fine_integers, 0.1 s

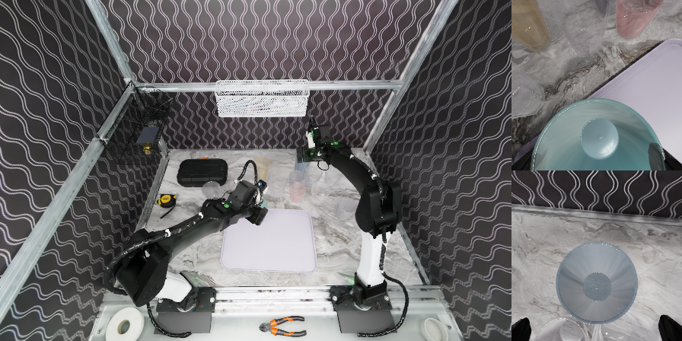R 543 -180 179, 65 9 -75, 12 -99 -1, 93. L 299 56 136, 50 -41 -76, -64 -77 0, 80. Camera -123 58 881, 63 0 -77, -1 -100 -1
54291,-18036,17931,-28900,-1765,-10860,9314,29923,5598,13625,25858,-9307,9524,8034

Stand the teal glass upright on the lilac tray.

54367,-17980,17659,-28898,-1762,-10862,9370,29845,5618,13350,25822,-9380,9441,7584
